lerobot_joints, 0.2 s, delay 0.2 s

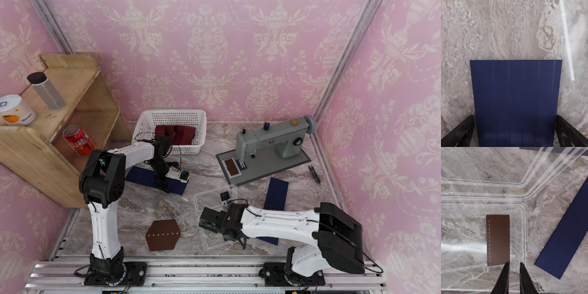R joints 70 83 50 -57 26 52, 147 -115 89, 42 -14 -90, 25 -93 26, 13. L joints -15 123 83 -52 14 92, 363 172 14, -7 -23 -97, -96 27 0, 90. Camera -128 -55 867, 63 0 -77, 0 -100 0
{"right_j1.pos": 70.0, "right_j2.pos": 82.7, "right_j3.pos": 50.5, "right_j4.pos": -56.6, "right_j5.pos": 26.0, "right_j6.pos": 51.6, "right_grip.pos": 13, "left_j1.pos": -14.6, "left_j2.pos": 122.8, "left_j3.pos": 83.3, "left_j4.pos": -51.8, "left_j5.pos": 13.8, "left_j6.pos": 91.6, "left_grip.pos": 94}

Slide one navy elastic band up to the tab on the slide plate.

{"right_j1.pos": 70.0, "right_j2.pos": 82.7, "right_j3.pos": 50.5, "right_j4.pos": -56.6, "right_j5.pos": 26.0, "right_j6.pos": 51.6, "right_grip.pos": 13, "left_j1.pos": -14.7, "left_j2.pos": 123.2, "left_j3.pos": 83.0, "left_j4.pos": -51.7, "left_j5.pos": 13.5, "left_j6.pos": 91.5, "left_grip.pos": 78}
